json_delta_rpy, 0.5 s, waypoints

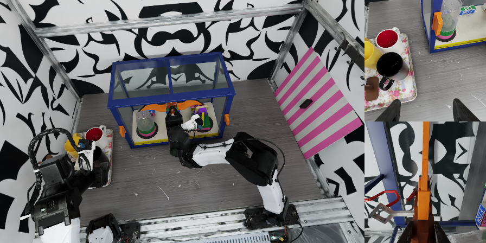R 419 35 215, 100 2 1, 1 2 -100, 25. L 196 305 242, 71 -11 -70, -17 -99 -1, 60. Camera -93 30 889, 56 -4 -83, -10 -99 -3

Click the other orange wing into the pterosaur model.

{"right": {"position": {"x": 15.2, "y": -2.5, "z": -5.0}, "rotation": {"roll": -0.6, "pitch": 0.5, "yaw": 0.0}, "grip": 0.00}, "left": {"grip": 0.64}}
